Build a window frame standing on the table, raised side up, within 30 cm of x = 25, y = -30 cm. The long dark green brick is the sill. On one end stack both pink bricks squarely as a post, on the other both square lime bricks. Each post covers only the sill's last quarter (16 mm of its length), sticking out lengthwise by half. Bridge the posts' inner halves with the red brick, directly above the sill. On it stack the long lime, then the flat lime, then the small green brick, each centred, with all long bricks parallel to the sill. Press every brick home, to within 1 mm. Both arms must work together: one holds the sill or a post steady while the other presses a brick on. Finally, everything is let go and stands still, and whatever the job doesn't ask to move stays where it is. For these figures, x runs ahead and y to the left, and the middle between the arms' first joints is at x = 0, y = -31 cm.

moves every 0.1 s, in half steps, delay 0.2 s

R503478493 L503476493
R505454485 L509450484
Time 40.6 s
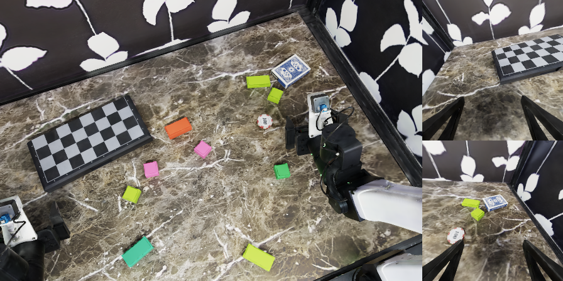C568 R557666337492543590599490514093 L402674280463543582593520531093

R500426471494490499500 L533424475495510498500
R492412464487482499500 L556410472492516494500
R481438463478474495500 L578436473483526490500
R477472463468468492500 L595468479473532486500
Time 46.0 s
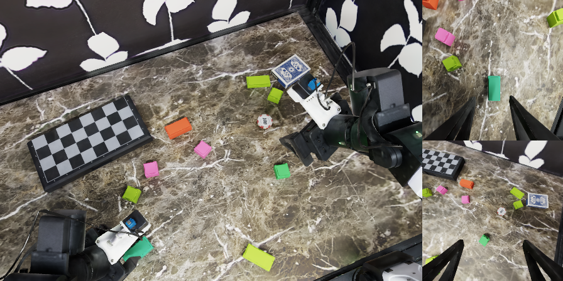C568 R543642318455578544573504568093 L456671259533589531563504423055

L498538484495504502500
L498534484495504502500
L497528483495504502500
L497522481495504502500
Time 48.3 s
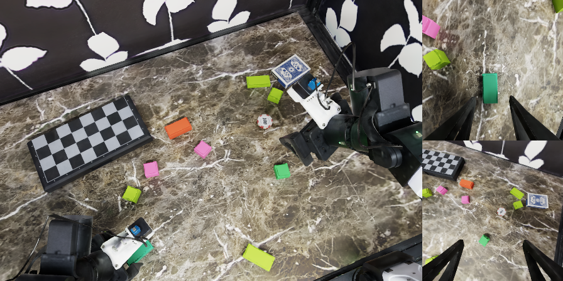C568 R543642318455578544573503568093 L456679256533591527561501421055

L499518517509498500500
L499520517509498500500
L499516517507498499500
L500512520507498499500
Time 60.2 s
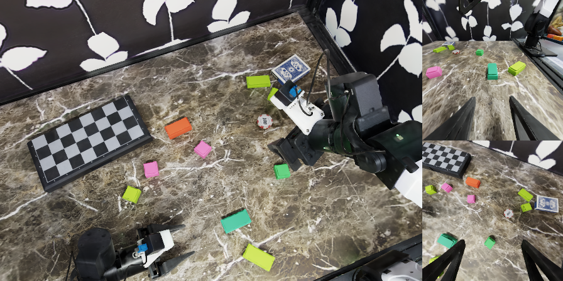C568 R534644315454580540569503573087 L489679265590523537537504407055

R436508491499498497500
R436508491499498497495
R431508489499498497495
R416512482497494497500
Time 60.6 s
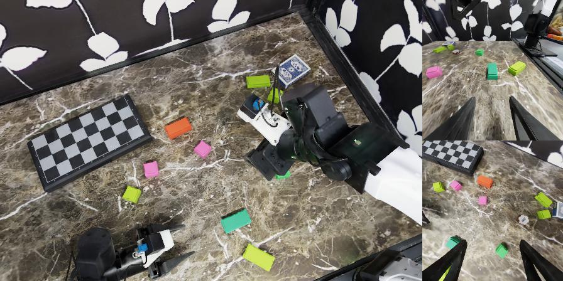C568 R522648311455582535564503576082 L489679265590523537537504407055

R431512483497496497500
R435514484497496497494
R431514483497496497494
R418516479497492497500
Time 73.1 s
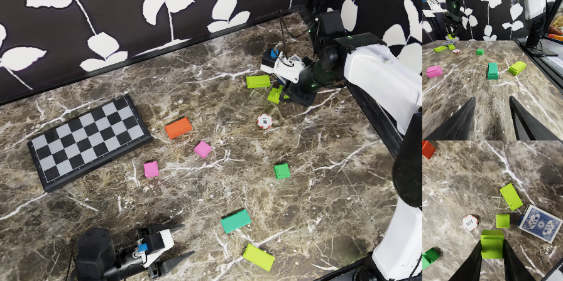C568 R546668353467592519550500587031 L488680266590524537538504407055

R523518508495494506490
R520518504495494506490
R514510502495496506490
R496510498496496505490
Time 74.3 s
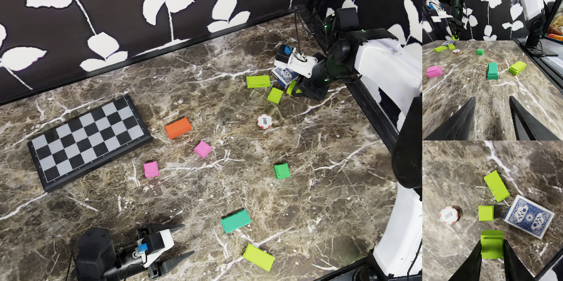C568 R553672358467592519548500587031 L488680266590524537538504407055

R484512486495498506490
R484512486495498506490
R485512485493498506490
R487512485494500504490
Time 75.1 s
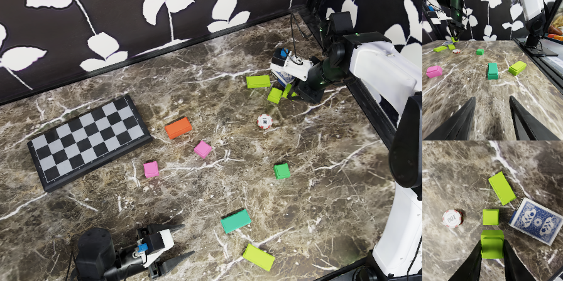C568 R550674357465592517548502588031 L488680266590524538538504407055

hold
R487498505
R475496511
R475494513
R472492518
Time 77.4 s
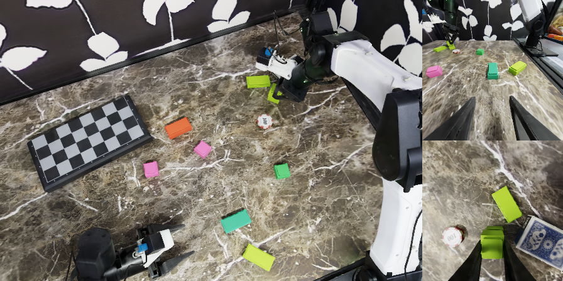C568 R542677360463592515548505588031 L488680266590524538538504407055

hold
hold
hold
R501502498
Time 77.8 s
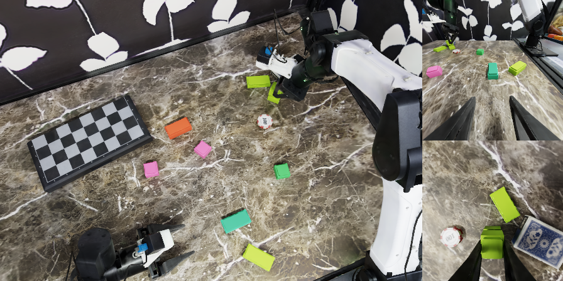C568 R542677360464592516548503588031 L488680266590524538538504407055

R501506498498498499490
R502510496
R502512496
R503518493495500498490
R504524491493500497490
R508536486489500495490
R511546481488502492490
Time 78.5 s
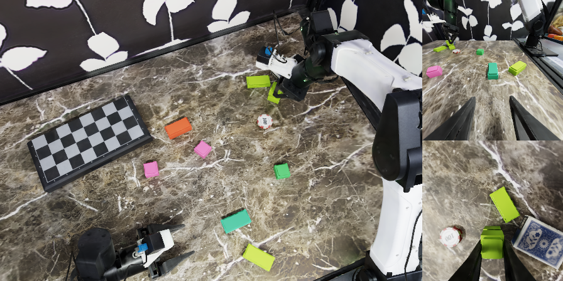C568 R542677360464592516548503588031 L488680266590524538538504407055

R515556476484502491490
R519568471481502489490
R519566471481502489490
R517560472483502490490
R517560472483502490490
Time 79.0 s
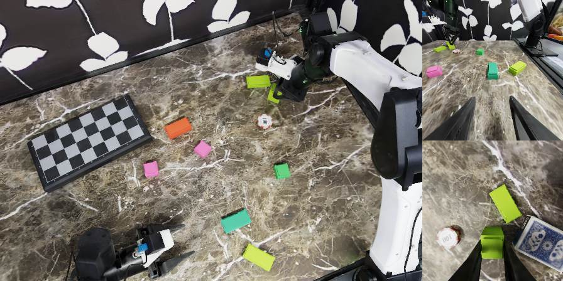C568 R542679360465592515548504588031 L488680266590524538538504407055

R515558472483502490490
R511544476485502494490
R507528484491500496490
R503514488494500499490
R500502496497500501490
R501504494
R501504494
R501504494
R501504494
R501504494
R501504494
R501504494
R501504494
R501504494
R501504494
R500504496
R500504496
R502504496
R501504498
R501504498
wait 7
R499470497
R499436497
R487414470500506500490
R474396449504514500490
R463406431508520501490
R456416426511522500490
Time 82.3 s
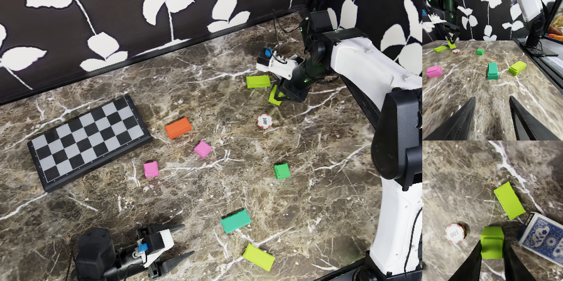C568 R542676357465593511549508587031 L488680266590524538538504407055

R457436435515526500490
R472454465515524500490
R474460471518526499490
R471454472520528500490
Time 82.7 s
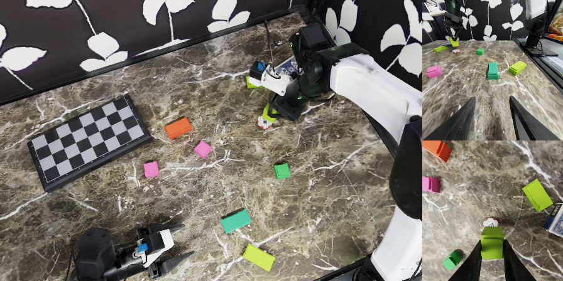C568 R536670340467594510555510583031 L488680266590524538538504407055

R465452456522530501490
R466446472521526503490
R465446476522526505490
R468452475522530505490
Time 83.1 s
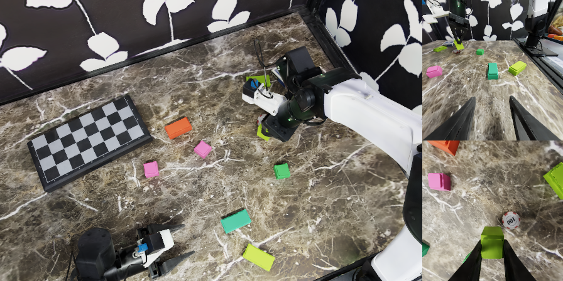C568 R532671329471595512562509578031 L488680266590523538538504407055

R466458454520530504490
R466456468520526504490
R466452472520528504490
R466454472522532505490
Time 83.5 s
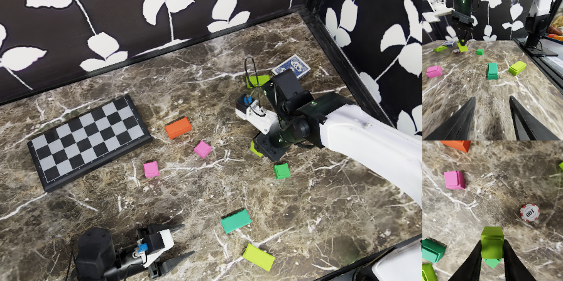C568 R527670318474595515569507572031 L488680266590523538538504407055

R463458455520532504490
R469458466519528506490
R467456470518530508490
R469458466518534508490
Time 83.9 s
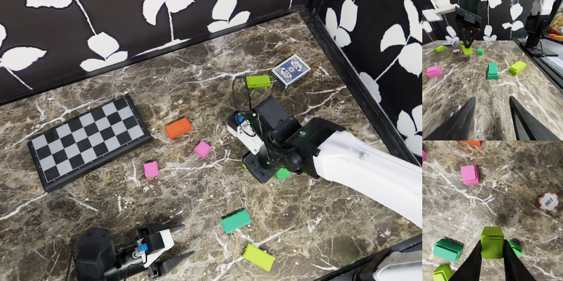C568 R522669307477595519575505566031 L488680266590523538538504407055

R462460452516534507490
R468460464516530507490
R472462465516534507490
R473466462516536507490
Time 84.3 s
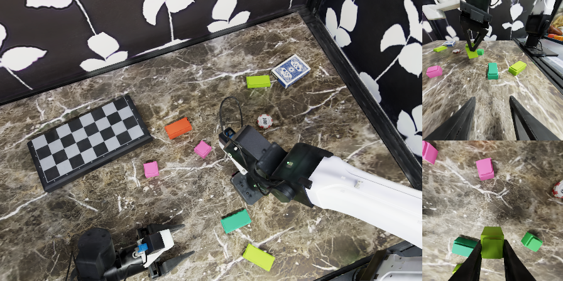C568 R517669297480595522581503559031 L488680266590523538538504407055

R467468446516538507490
R473468462514532508490
R478472471514534508490
R478476479514532508490
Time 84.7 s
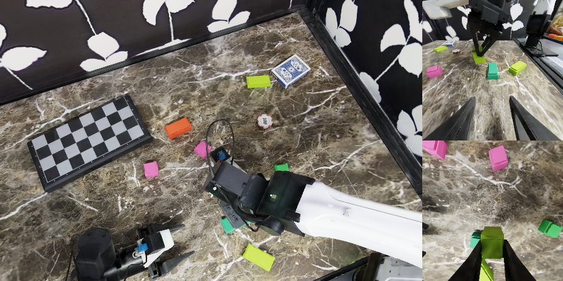C568 R512668286483595525586502551031 L488680266590523538538504407055

R473480482516530507490
R471480483514524508490
R472476494516522509490
R474474504515518511490
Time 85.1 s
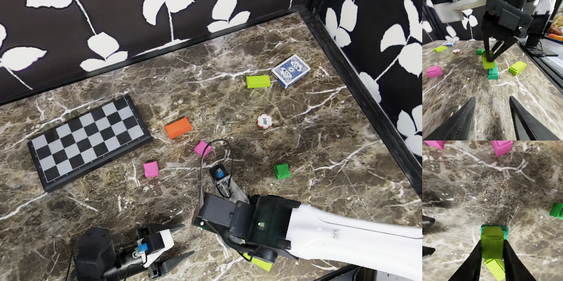C568 R510670278488595527591500542031 L488680266590523538538504407055

R474474510517514512490
R475478511515512511490
R475482511515508511490
R475484511515506511490
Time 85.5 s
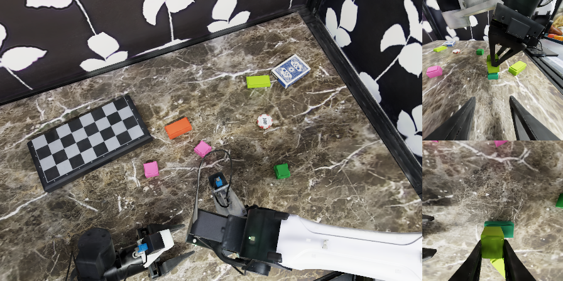C568 R510672275490595528593499536031 L488680266590523538538504407055

R475486511514506513490
R479486513513506510490
R484484512513504510490
R485484513512504508490
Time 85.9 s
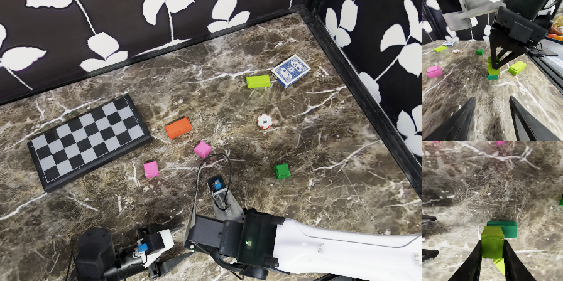C568 R508672274489595530594500535031 L488680266590523538538504407055

R488484512512504508490
R488484512510504507490
R488484512510502507490
R488484512510502507490
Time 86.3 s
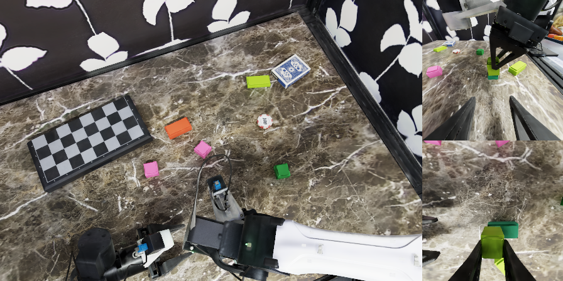C568 R508672274489595530594500534031 L488680266590523538538504407055

R491486511508502506490
R492488508506502505490
R496490505
R497492503
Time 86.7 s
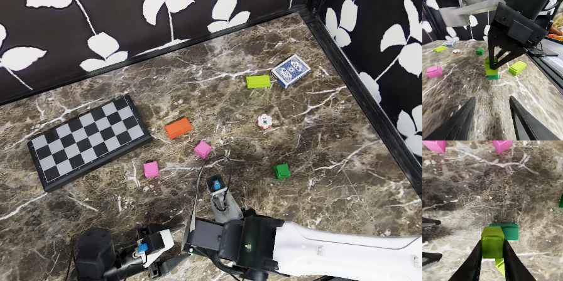C568 R507672275488593534594501533031 L488680266590523538538504407055

R497492501
R498494499
R498494499
R498494499
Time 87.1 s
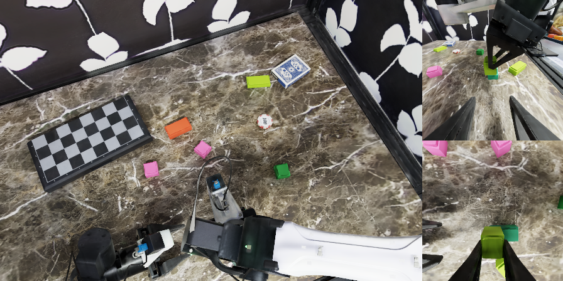C568 R507671276487593535594501533031 L488680266590523538538504407055

R498494499
hold
hold
hold
hold
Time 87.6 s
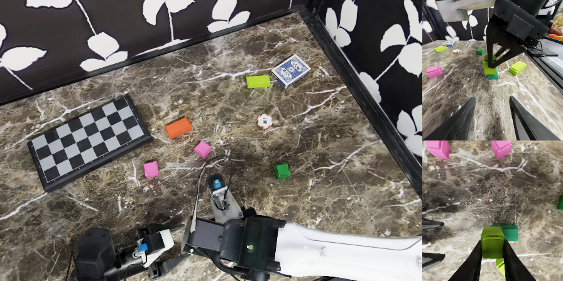C568 R507671276486593535594501533031 L488680266590523538538504407055

R496502494498496499490
R494504489498494499490
R492504483498492499490
R493504486498492499490
R495510491
R498516495
R498516495
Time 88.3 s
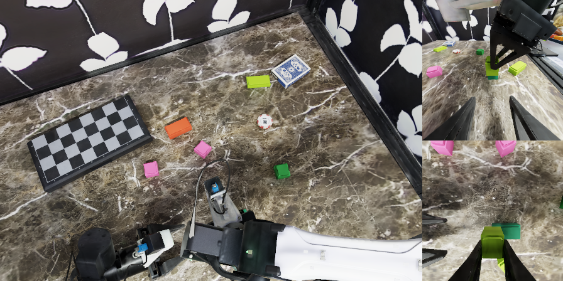C568 R506671274485593535594501535031 L488680266590523538538504407055

R500516496
R502516495
R504516495
R504516495498496495490
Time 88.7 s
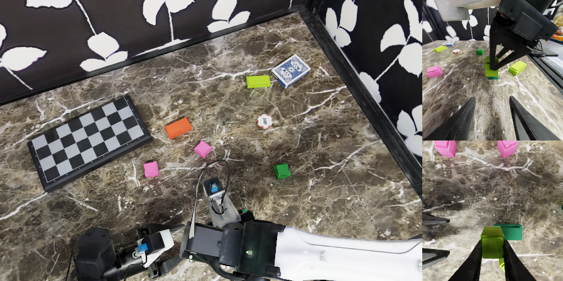C568 R505671274484592535594503535031 L488680266590523538538504407055

R506516496498496495490
R506516496
R504514495
R502510496
R499508497
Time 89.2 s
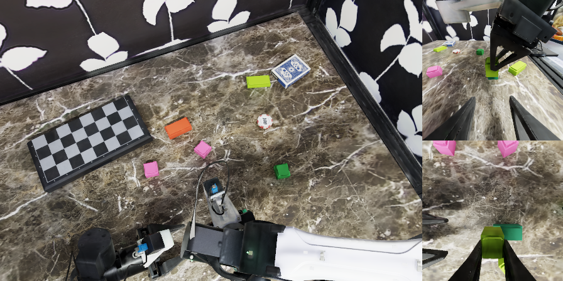C568 R505671274484592535593502536031 L488680266590523538538504407055

R501504498
hold
hold
hold
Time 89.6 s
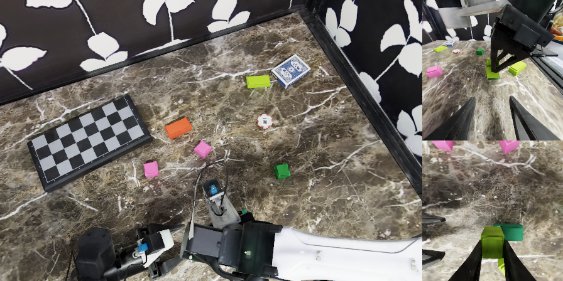C568 R506673274485593534593501537031 L488680266590523538538504407055

R503504497498502499490
R504508495499504497490
R505512494497504497490
R507516494497502497490
R510520493495502496490
R510524491494502495490
R510522491494502495490
R510518491494502495490
